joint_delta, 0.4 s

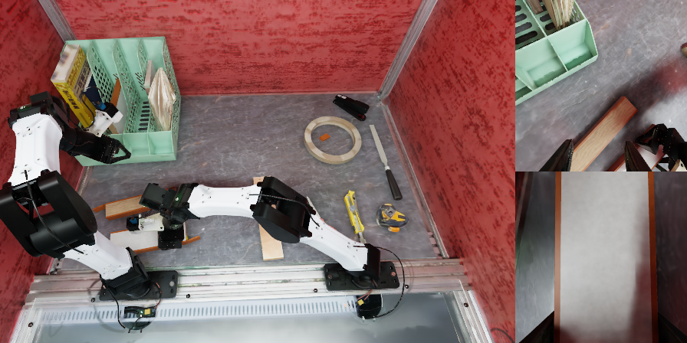R joints 72 143 117 -38 -13 -23, 144 258 17, -8 46 -89, 99 16 0, 74. L joints 25 91 83 -72 32 48, 319 354 202, 34 -41 -85, -48 -85 22, 44. Camera -164 -1 848, 53 -3 -85, -4 -100 1

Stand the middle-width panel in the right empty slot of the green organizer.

R495462532429499494459 L500500500500500500499
